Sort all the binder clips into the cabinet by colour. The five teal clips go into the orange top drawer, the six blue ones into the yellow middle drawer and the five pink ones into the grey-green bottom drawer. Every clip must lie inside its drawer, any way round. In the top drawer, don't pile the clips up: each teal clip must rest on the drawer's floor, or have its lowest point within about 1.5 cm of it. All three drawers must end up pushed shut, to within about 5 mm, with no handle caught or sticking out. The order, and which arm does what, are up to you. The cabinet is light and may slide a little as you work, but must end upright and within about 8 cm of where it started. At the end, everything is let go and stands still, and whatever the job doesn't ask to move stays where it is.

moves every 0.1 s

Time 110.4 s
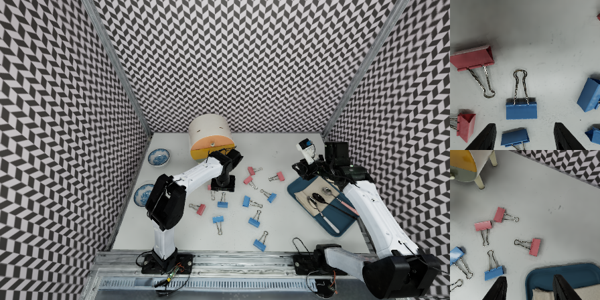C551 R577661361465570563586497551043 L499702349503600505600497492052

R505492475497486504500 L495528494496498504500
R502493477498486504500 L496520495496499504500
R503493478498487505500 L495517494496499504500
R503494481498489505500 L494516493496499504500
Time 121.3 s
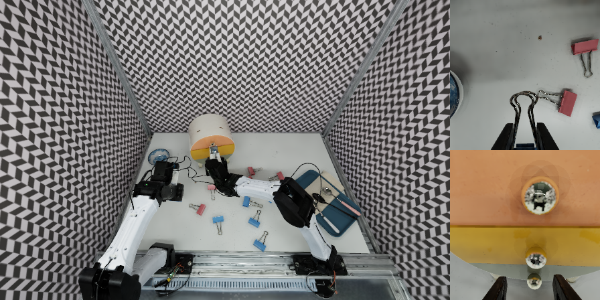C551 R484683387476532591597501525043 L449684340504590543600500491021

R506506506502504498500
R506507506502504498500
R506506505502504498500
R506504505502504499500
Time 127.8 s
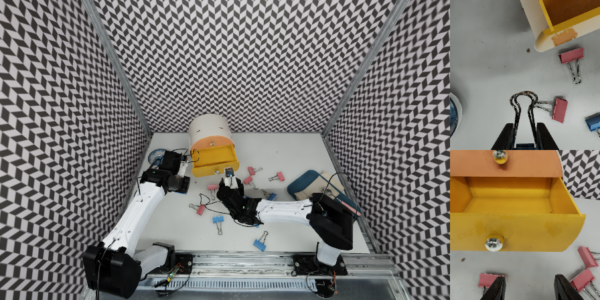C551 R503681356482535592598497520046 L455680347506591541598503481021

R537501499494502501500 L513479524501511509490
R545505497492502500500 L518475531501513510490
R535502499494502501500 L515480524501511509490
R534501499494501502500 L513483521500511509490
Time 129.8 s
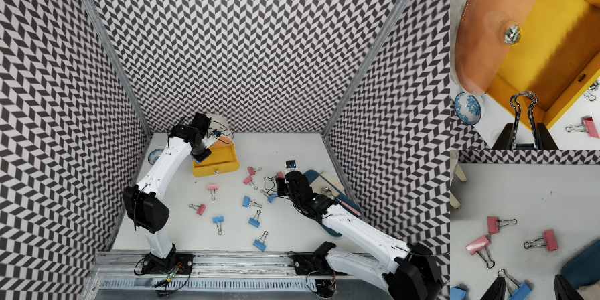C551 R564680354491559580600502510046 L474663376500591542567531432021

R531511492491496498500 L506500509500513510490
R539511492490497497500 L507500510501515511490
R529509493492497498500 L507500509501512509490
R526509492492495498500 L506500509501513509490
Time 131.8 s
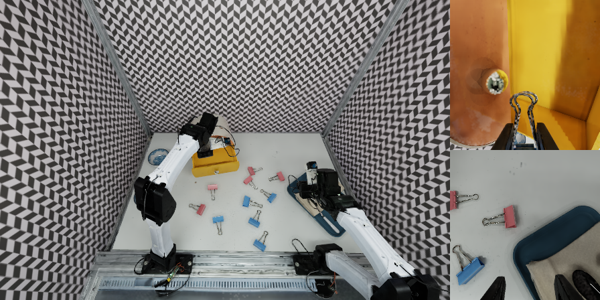C551 R588685351494572569600500509046 L478668385497589546521546414021

R498492503 L503508503
R498492503 L503508502
R497492503 L503507503
R497492503 L503507502
R498493503 L503507502
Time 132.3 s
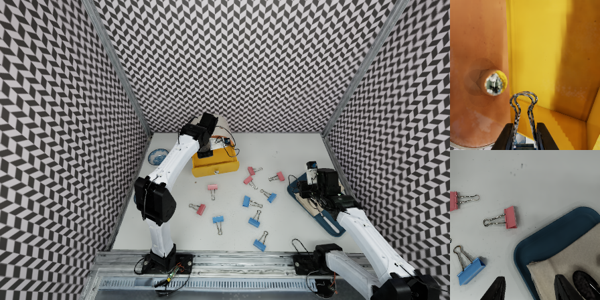C551 R587685351493572569600500510046 L478669385497589546521546413021

R499494503 L503507502
R499494503 L503507502
R498494503 L503506502
R499494503 L503506502
R499494503 L503506502
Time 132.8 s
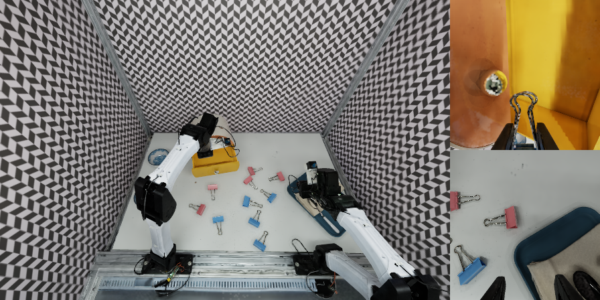C551 R587685351493572570600500510046 L477669385496589546520546414021

R499494503 L503506502
R499494503 L503506502
R499494503 L503506502
R499495502 L503506502
R500497502 L503505501
L502503501
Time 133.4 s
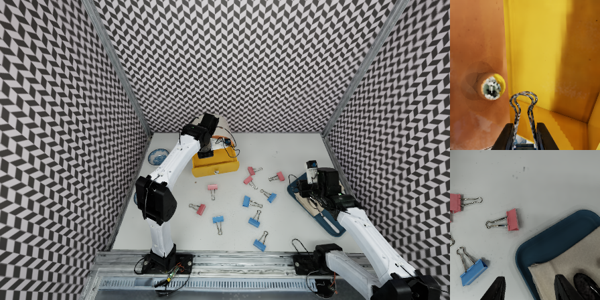C551 R587683351492571570599501511046 L478670385495589546520546413021

L502503501
L502503501
L502503501
L502503501
L502503501
L502503501
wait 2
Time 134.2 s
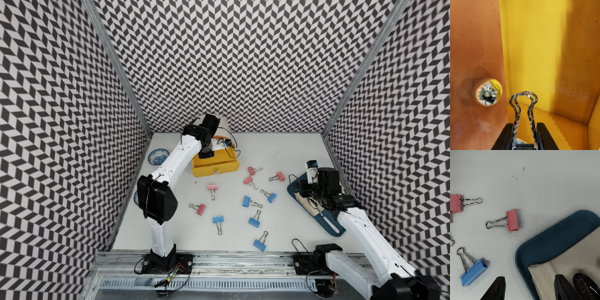C551 R587683352492571570599501511046 L478671385495589545519545413021

hold
hold
L497511502
L495523503
L492533506
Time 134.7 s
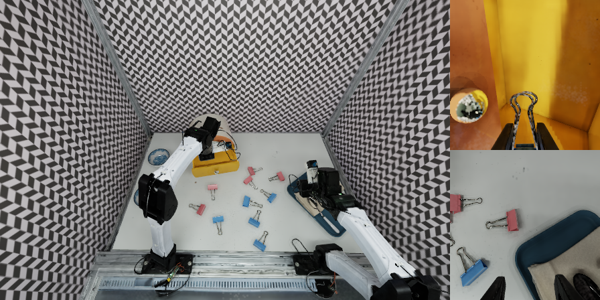C551 R587683352492571570599501511046 L478677385494590543518544412021

L491531510
L490524516504499497490
L489524519505499497490
L491521517504499497490
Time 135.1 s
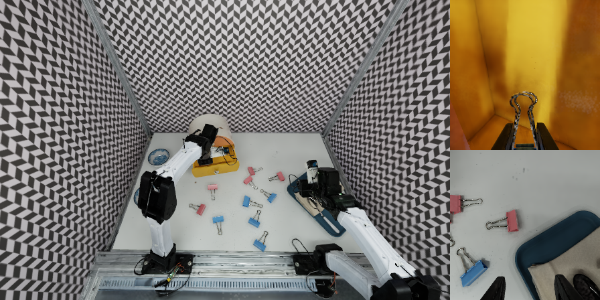C551 R587683352492570571599501511046 L475687387492590544518545412021

L494520514503500497490
L497512510502500497514
L499506506501500497512
L499501504501500497510
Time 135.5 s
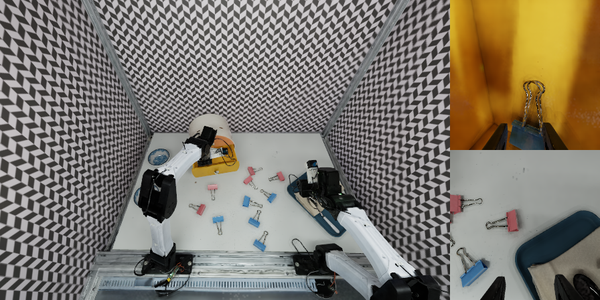C551 R587683352492570571599501511046 L474691390493588546518547413032

L499501502
L499502500
L498503499
L501487494
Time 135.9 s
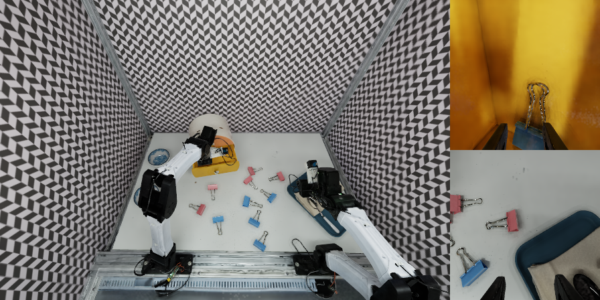C551 R587683352492570570599501511046 L474690391493588547518548414032

L505472488
L508457484
L510443483
L511439477501498497500
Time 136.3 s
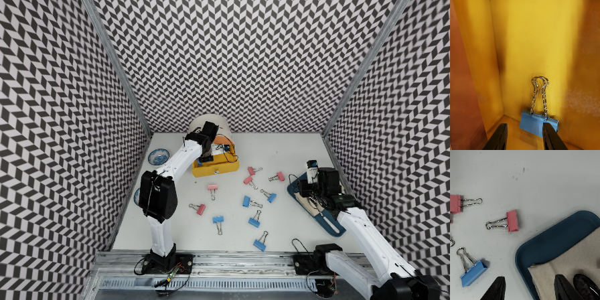C551 R587683352492570570599501511046 L477682389494588546517547413032

L509439472500496497500
L503458463502490492500
L500475458505484488500
L496492454506480484500
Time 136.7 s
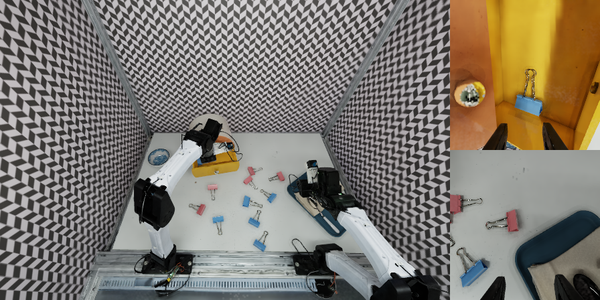C551 R587683352492570570599501511046 L480672381496588547523547415032

L499497461509478481500
L503499468511476479500
L506500471511475478500
L508501470509474478505
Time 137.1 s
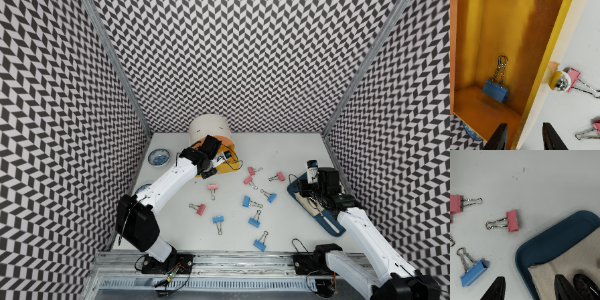C551 R587683352492570570599501511046 L481677366499586551547545424033

L508502469508473478505
L508504467505472479500
L507506465503471480500
L503501477503477484500
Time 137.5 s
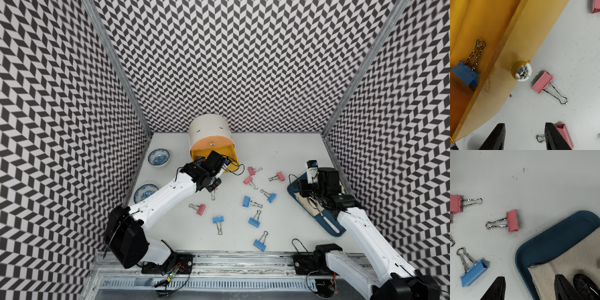C551 R587683352492570570599501511046 L484681355502585552566538436036

L502504476501477485500
L502506473500475486500
L500504476500479489500
L502507471498479489500
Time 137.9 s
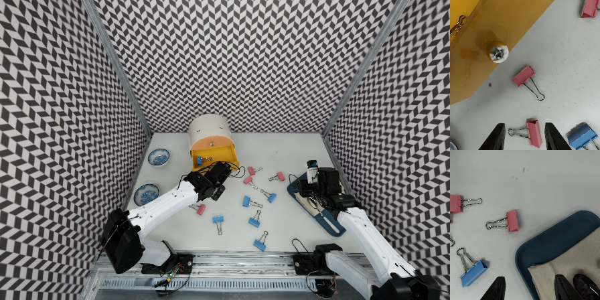C551 R587683352492570570599501511046 L488684347502586551582528450036

L499509468497476489500
L496508473497479491500
L497510469496478491505
L497511468496475491505
